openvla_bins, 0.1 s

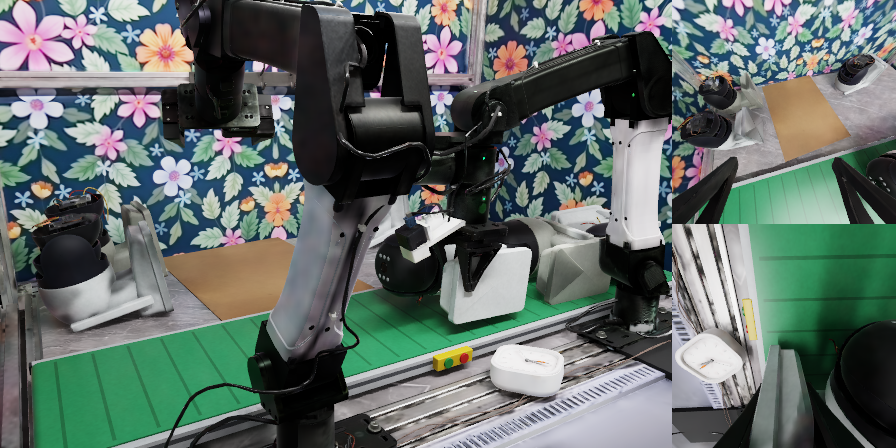R 185 79 812, -5 97 26, -47 -25 84, 39. L -171 -127 798, -20 34 92, 97 -6 24, 96. Camera 411, 1 -96 -27

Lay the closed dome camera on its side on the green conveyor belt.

128 128 128 128 128 128 0 128 128 128 128 128 128 254
